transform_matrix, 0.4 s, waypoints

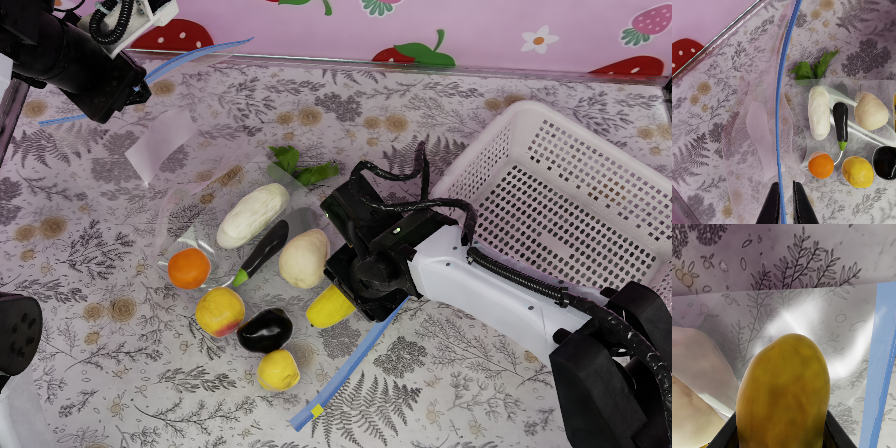R 311 -19 50, 18 23 -96, -63 -72 -30, 43. L 420 229 311, 40 -29 -87, -66 -75 -5, 8. Camera -17 4 839, 48 0 -88, 5 -100 2
right matrix: 0.756 -0.628 0.183 0.311 -0.654 -0.720 0.232 -0.019 -0.014 -0.295 -0.955 0.050; gripper: 0.043
left matrix: 0.637 -0.659 0.399 0.420 -0.593 -0.750 -0.292 0.229 0.492 -0.051 -0.869 0.311; gripper: 0.008

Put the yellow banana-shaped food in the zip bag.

right matrix: 0.750 -0.633 0.194 0.315 -0.662 -0.715 0.223 -0.017 -0.002 -0.296 -0.955 0.040; gripper: 0.000
left matrix: 0.637 -0.659 0.400 0.420 -0.593 -0.750 -0.292 0.229 0.492 -0.051 -0.869 0.311; gripper: 0.000
